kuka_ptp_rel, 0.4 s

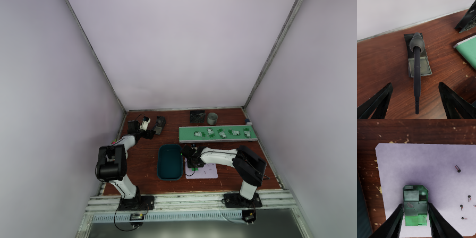R joints 55 104 61 -37 12 52, 220 -51 22, 22 -1 -97, 1 -100 1, 44. L joints 4 100 57 0 21 19, 457 274 101, 69 -32 -65, -42 -91 0, 86. Camera -106 35 898, 64 1 -77, -2 -100 -3

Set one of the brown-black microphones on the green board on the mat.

R: PTP_REL {A1 -0.17, A2 -0.64, A3 -0.03, A4 -0.22, A5 -0.32, A6 -0.12}
R: GRIP(58.8)
